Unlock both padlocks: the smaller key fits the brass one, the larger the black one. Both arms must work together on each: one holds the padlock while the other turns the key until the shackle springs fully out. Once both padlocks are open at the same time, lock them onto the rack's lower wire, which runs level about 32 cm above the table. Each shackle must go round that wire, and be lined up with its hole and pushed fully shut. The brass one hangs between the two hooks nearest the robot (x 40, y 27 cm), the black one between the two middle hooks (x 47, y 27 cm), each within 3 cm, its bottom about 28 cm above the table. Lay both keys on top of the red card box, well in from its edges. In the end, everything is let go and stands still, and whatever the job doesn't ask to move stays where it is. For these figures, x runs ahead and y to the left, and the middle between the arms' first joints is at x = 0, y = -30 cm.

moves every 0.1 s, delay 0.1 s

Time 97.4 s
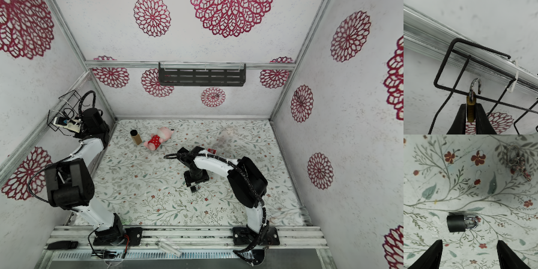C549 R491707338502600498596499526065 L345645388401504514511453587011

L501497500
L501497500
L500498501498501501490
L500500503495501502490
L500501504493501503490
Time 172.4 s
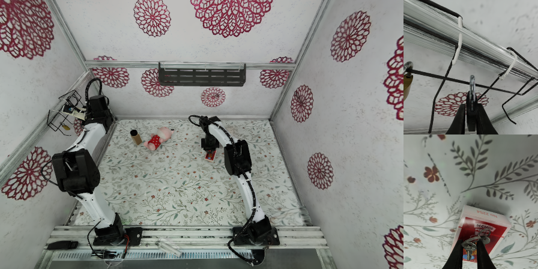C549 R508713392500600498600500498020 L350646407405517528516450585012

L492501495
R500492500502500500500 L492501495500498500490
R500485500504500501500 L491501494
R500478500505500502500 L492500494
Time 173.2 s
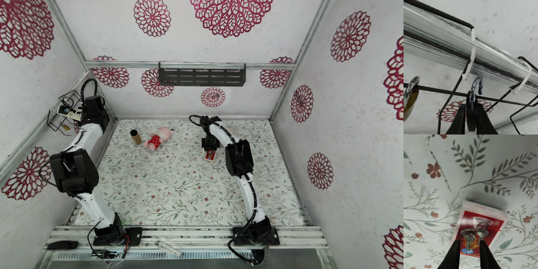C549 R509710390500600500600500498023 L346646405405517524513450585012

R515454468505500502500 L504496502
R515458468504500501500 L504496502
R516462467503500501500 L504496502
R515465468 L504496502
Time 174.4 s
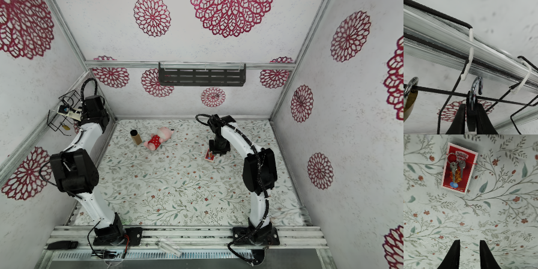C549 R517688370498600504600502498023 L346646405405518524513451586012

R508486484 L501497500
R508488484 L501497500
R508488484 L500497500
R507489486 L500497499
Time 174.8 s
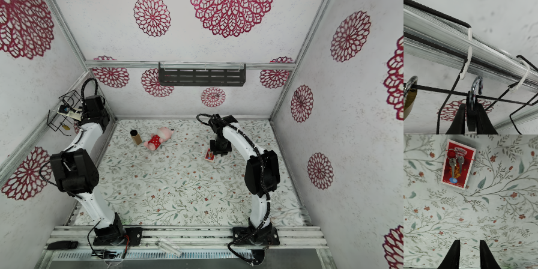C549 R518685368498600504600502498023 L346645405405518525513451586012

R506491488 L500497499
R505493489 L500497499
R505494490 L500497499
R505494490 L500497499
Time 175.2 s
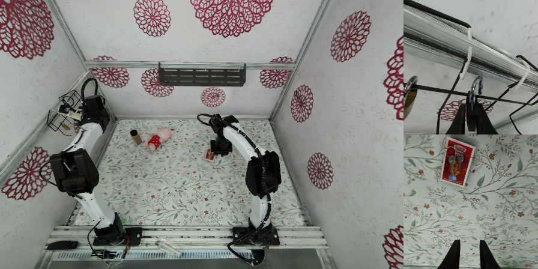C549 R519684367498600504600502498023 L346645405405518525513451586012

R505493491 L500497499
R504493493 L500497499
R502496496 L500497499
R501500498 L500498499
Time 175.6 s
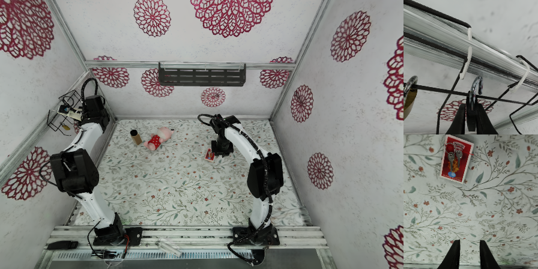C549 R520682365498600505600503498023 L346645405405518525513451586012

R501502499 L500498499
L500498499
L500498499
L500498500
L500498499
L500498499
L500498500
L500498500
L500498500
L500498500
L500498499
L498499501502501500490
L497499503
L495500505502502499490
L494500506502503499490
L493501507502503499490
L493501508502503499490
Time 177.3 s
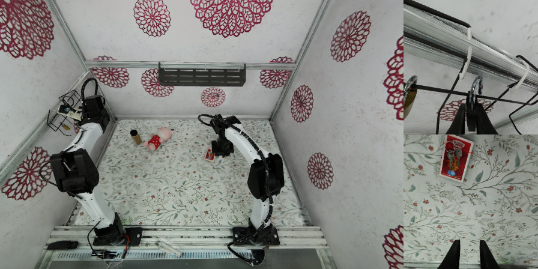C549 R520682364498600505600502498023 L346645405405518525513450586012

L492500506502502499490
L492500504
L492500503
L491500502502500500490
L492500502
L492500502
L492500502
L492500502
L492500502
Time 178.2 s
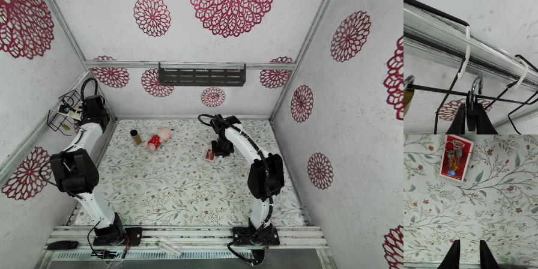C549 R520682364498600505600502498023 L346645406405518526514450585012

L493499502
L495499501
L495499500
L495499500
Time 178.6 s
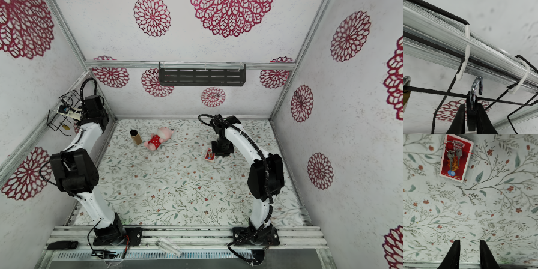C549 R520682364498600505600502498023 L345646406405518526514449585012

L495499500
L494500501
L493501501
L493501501
L492502501498499500490
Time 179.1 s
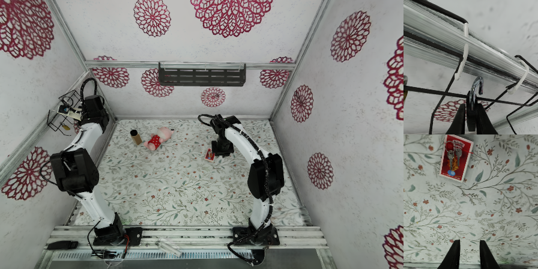C549 R520683364498600504600502498023 L345646407405518527514448584012

L493504500494497502490
L493504499490496504490
L494505496486495506490
L496506495484494507490
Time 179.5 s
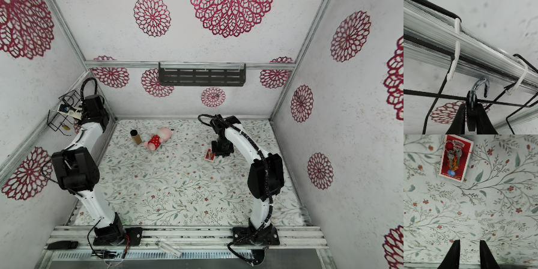C549 R520683364498600504600502498023 L344646408405516526515450585012

L500506495482495509490
L500506496481496509490
L500506496480497510490
L501507497479498510490
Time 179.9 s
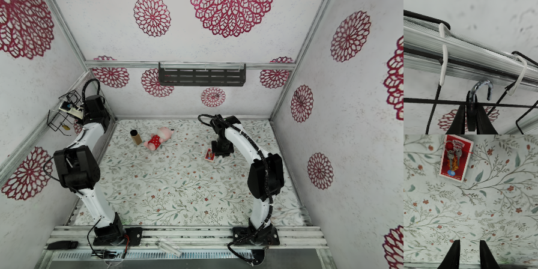C549 R520683364498600504600502498023 L343647408403512521516464592012

L501507497479499510490
L502508498479499510490
L502508498479499510490
L503509499479499509490
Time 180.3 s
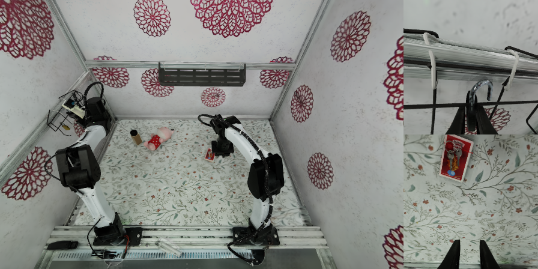C549 R520683364498600504600502498023 L341647407402504519518481596012

L504509501482500507490
L505509502484501506490
L506508504488502503490
L507507505491503502490
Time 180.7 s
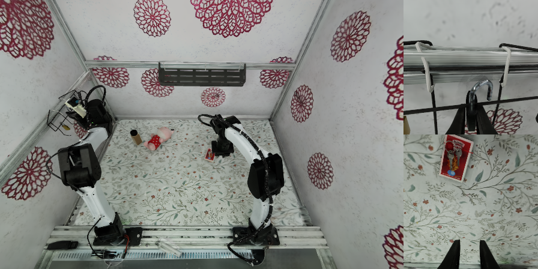C549 R520683364498600504600502498023 L341647405401499517517495598012

L508507505494504500490
L507508505495504500490
L507508505496504500490
L507508505496504500490
